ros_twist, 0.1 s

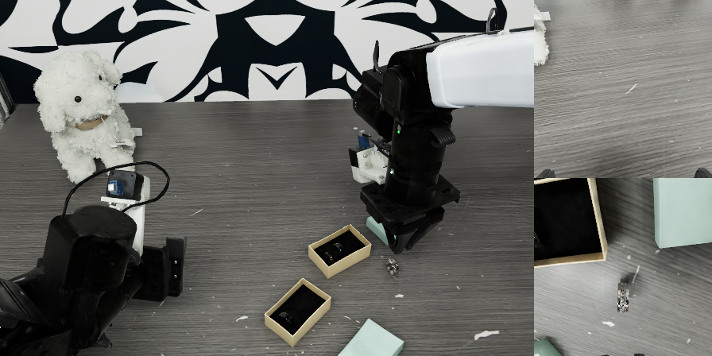R 300 -170 73, -2 -2 -100, 43 -90 1, 16. L 291 156 87, 89 -12 -43, -14 -99 -3, 76. Camera -138 -25 570, 75 5 -66, 3 -100 -4

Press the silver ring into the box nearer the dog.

right_twist: {linear: {x: 0.000, y: 0.000, z: 0.000}, angular: {x: 0.00, y: 0.00, z: 0.00}}
right_gripper: {position: 0.016}
left_twist: {linear: {x: 0.000, y: 0.000, z: 0.000}, angular: {x: 0.00, y: 0.00, z: 0.00}}
left_gripper: {position: 0.076}
